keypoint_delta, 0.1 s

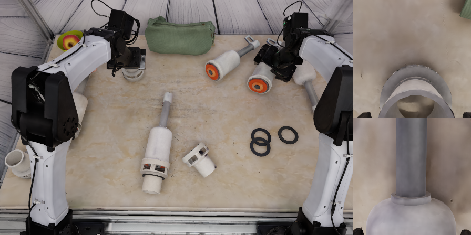R 322 649 541, -7 92 39, 83 27 -49, 85. L -175 624 553, 1 87 49, 100 -1 -1, 76. Camera 695, -1 88 47, 100 1 0

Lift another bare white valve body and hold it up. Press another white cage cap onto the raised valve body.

R499508503496498503504501499 L501509508496497504505498504
